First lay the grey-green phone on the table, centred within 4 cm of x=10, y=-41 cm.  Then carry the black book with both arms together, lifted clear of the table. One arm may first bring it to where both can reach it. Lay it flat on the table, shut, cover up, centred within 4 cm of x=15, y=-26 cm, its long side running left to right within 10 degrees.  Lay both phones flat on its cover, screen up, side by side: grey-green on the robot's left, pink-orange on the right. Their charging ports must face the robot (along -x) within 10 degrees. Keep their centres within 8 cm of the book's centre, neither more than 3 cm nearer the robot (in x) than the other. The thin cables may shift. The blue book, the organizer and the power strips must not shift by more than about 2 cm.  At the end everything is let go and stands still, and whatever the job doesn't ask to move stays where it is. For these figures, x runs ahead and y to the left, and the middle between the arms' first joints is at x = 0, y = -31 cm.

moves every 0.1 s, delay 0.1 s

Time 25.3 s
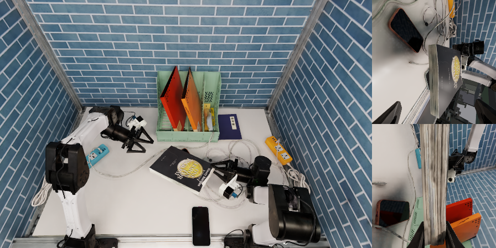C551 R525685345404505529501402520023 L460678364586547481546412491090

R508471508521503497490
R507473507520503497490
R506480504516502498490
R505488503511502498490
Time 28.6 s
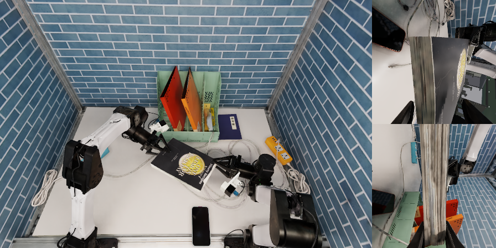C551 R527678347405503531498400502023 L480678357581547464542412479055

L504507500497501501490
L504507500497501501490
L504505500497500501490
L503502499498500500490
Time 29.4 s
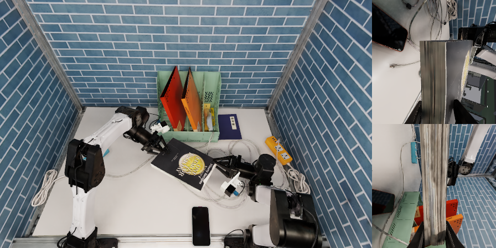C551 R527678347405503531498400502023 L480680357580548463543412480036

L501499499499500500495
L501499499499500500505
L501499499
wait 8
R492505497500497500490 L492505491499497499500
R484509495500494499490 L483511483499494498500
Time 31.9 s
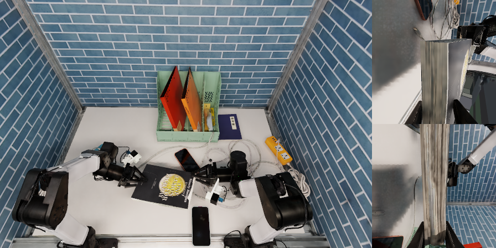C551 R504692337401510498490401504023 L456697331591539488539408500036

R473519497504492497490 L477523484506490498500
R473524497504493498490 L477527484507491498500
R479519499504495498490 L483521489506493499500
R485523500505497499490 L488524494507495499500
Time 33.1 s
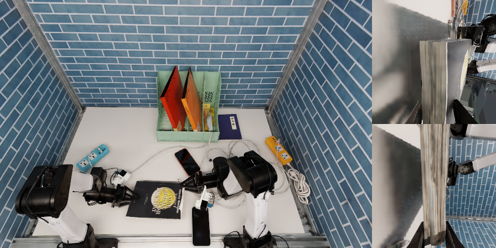C551 R494711335402515490485401502033 L448717321593537501536407505035

R495509500503507496514 L500501496506492501500
R495509500502508495516 L500502500506493501500
R495510498501509495509 L500502500506493501505
R496509497500507495500 L499501501507493501500
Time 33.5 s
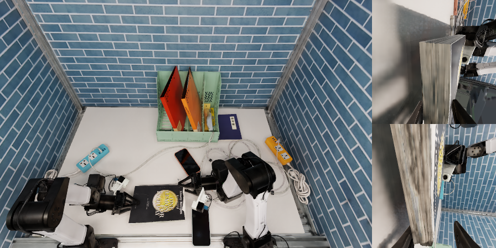C551 R493714336402521500479402502047 L450718316593537506536407509033

R496507498501508496509 L499502503508493501500
R496506499501508496509 L499503505508494502505
R497503498501506497505 L498503506507495502500
R497503497499503498500 L497502508507496502500
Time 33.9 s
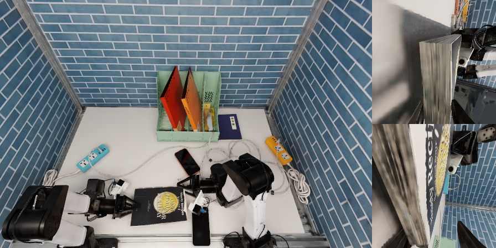C551 R493716336403525509475403502056 L450718315593536510535407510031

R497503496 L496502508507497502500
R498503494 L496502507508497503500
R498503494 L496502506508497503500
R498503493 L496502506507497503500
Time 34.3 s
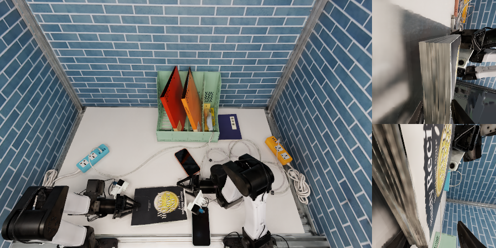C551 R492716337404525511475403503056 L450718315593536511535407510031

R498503493 L496502507507498503500
R498503494 L497501506505499502500
R499502494 L498501505504499502500
R499502494498498500500 L498501504503499502500
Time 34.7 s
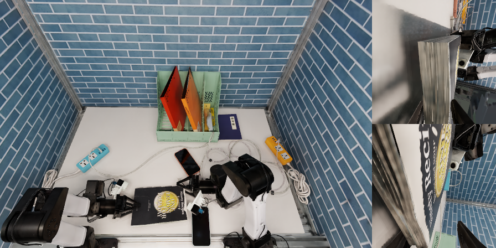C551 R492716337404525511475403502056 L450718316592536512536407507031

R499502494 L498501503502499501505
R499502494 L498501502
R500502495 L499501501
R500502495
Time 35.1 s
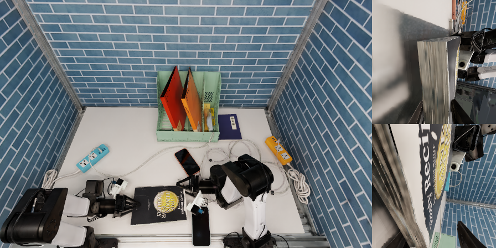C551 R492716337404525511475403502056 L450718316592536514536407505031

R500502496
R500502496
R500502496
R500502496
R500502496
R500502497
R500502497
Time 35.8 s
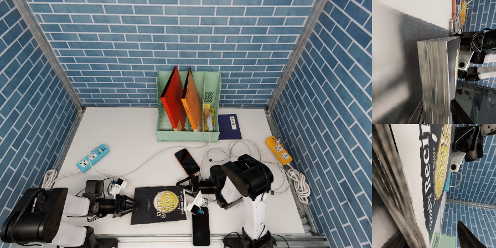C551 R492716336404525511475403502056 L450718316592536513536407505031

R500502497
R500502497
R500502497
R500502497
R500502498
R501502498
R501502498
R500502498
R500502498
R501502498
R501502499
R501502498
R501502499
R500502499
R500502499
R509502501499502499500
R518502504499504499500
R525500507499506499500
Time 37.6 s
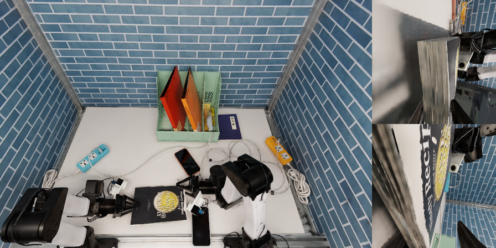C551 R492716335403524509476403502056 L450718316592536513536407505031

R532499511500510498500
R528489516501513495500
R521477522503515493500
R514464527504517492505 L501498499500501500514
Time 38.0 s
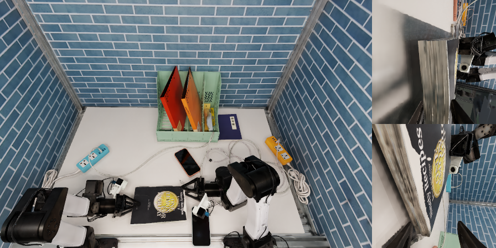C551 R498714331404527508474404512056 L449719317591538515537407506030

R511456536505520490505 L503495498500501499509
R511465540498524488509 L500492497500501498511
R511474543490527487507 L497489496501502497500
R512488543480531487514 L488488493501503496511
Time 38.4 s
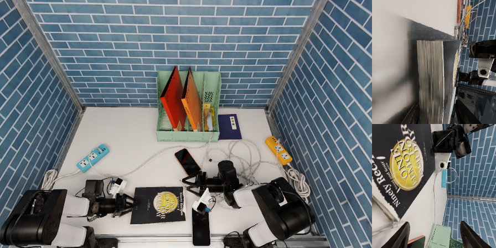C551 R498701335406531515471406517067 L448719318590541516540409508045

R513494543473533487511 L481488491501503496508
R514494546467538488515 L479486488501504495512
R514491549464542488510 L481485481500506494508
R515489551462547487509 L482477486499506495512
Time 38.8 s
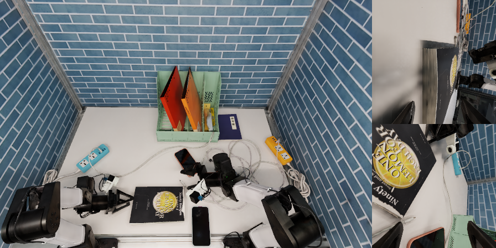C551 R498701340415549519470425558086 L439717321589541520541409507060

R517490551460550486500 L482471493499504496508
R519496551459553484500 L481463504499502497513
R522500550459556482500 L481460509497500497509
R524503548462558480500 L481459511495499496513
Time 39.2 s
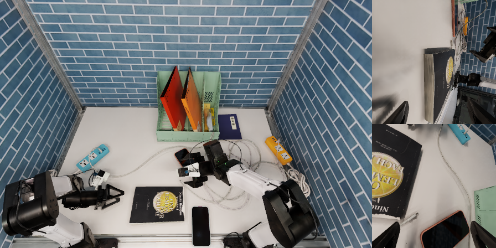C551 R497700349430569520493466594090 L429710326587543522543410505076

R525501547466560479500 L481459513495498496509
R526502546471560477500 L484462511494497496511
R527501545476560476500 L488467509493497495506
R528501543482556476500 L497477501493499494500
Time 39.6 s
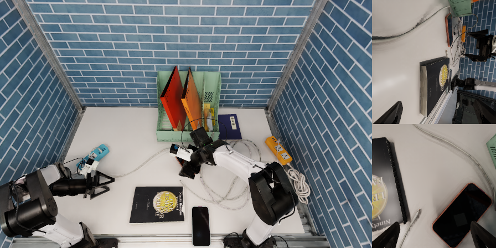C551 R496703358454588514537505593090 L420700334585546525546412506090

R530499541488552476500 L503485496494500493500
R530497538493545477500 L507491492495500493500
R528494536497539479500 L507492493496500494500
R526492532501530482500 L506493495498500494500
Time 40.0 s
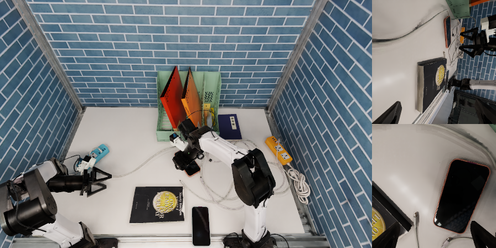C551 R498707363476597507573514567090 L419698334586546524545411510090

R525490530504524484500 L506493495498500495500
R523488527508515487500 L506494497499500495500
R521486527510510490500 L504494498499499496500
R519485527512505492500 L503496500500499497500
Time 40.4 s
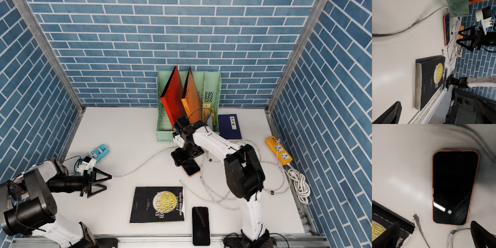C551 R499708364485599502584511552090 L420697333587544522543410511090

R517485529513503493500 L502497500
R516485530514502494500 L502499501
R515485531514502494500
R514486528513502494500
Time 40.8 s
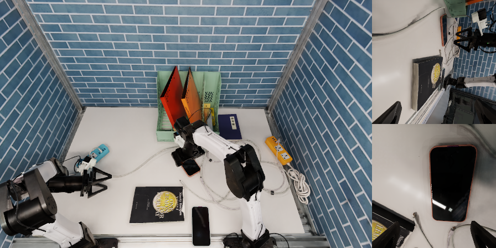C551 R500707365487599504585509551090 L421696333587543523541410511090

R513489522511501495500
R513494516508501495500
R510496511506500496500
R506496506504500498500
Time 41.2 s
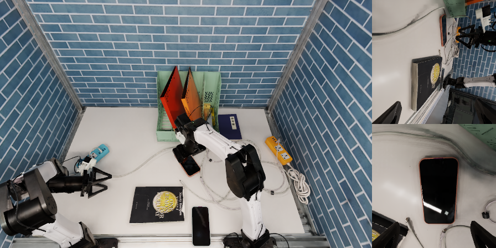C551 R503705370491599511586502551090 L421696333588542523541409512090

R502496502
R500497500
R500497499
R500497498
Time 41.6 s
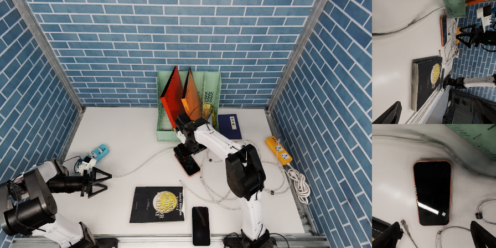C551 R503705371492599513586500551090 L421696333587543523541409512090

R500498498
R500499497
R500502497
R500503498
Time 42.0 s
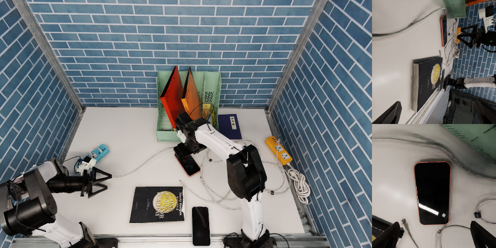C551 R503704371491599514586500551090 L421696333587543523541410512090

R500502499
hold
hold
R499509501
R497517502
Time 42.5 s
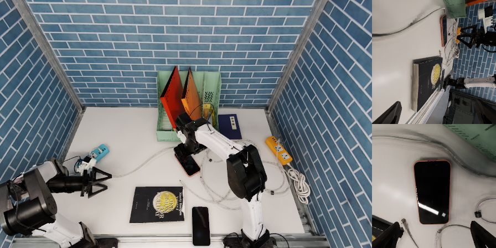C551 R503704370491599514586500551090 L421696333587543523541410511090

R496529503499499499500
R495536504
R494536504
R495538502
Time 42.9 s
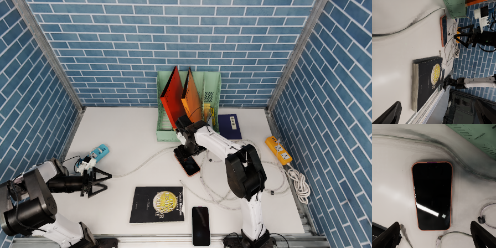C551 R503710371491599514586500551090 L421696333587543524541410511090

R496534502
R496531502
R496528502
R497526501
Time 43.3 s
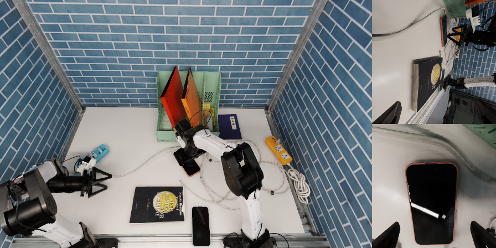C551 R502716372491599515586500551090 L421696333587543524541410511090

R498524500
R499524499
R499524498
R499524498
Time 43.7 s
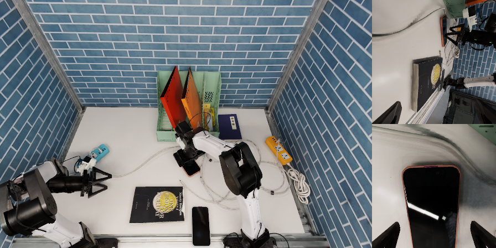C551 R502719372491598515586500551090 L421696333587543524541410511090

R499522498
R499519498
R499517497
R499516497
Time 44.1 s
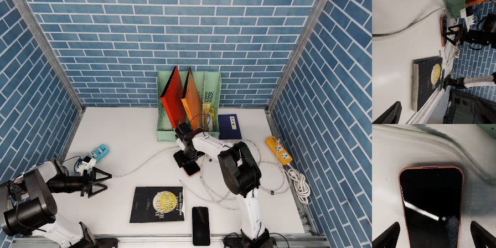C551 R502721373491598516586500551090 L421696333587543524541410511090

R500516496497499498500
R501514496
R501508498
hold
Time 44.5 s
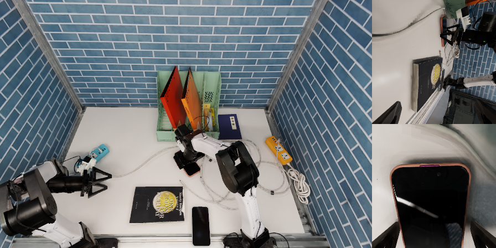C551 R502724372492599513586500551090 L421696333587543524541410511090

hold
hold
R500501500500500500460
R500501500500500500460
R500501499500500500460
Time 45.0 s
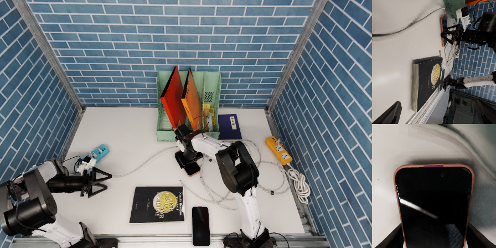C551 R502724372492599514586500552073 L421696333587543524541410511090

R500501499500500500460
R500501499500500500460
R493493499
R485485499
R475468493
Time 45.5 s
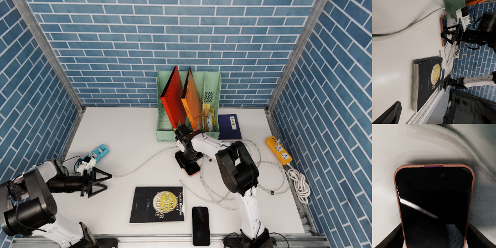C551 R502724372493599513586499552073 L421696333587543524541410511090

R465452486
R466440474501502502490
R473435465501505502490
R484445452501512501490
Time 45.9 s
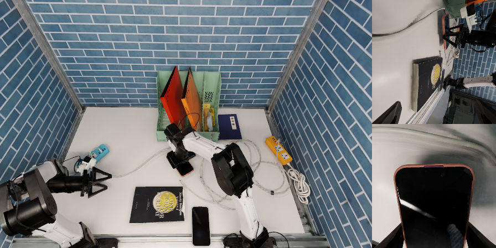C551 R490717365493599511584500554073 L421696333587543524541410511090

R490450445503519502490
R492461439505525502490
R493473436504530502490
R493481436504533502490
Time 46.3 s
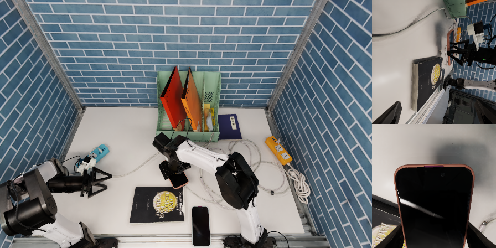C551 R486709345496599511591499541074 L421696333587543523541410511090

R493483438505536503490
R494484446506534504490
R494485454507532505490
R497493473506525505490
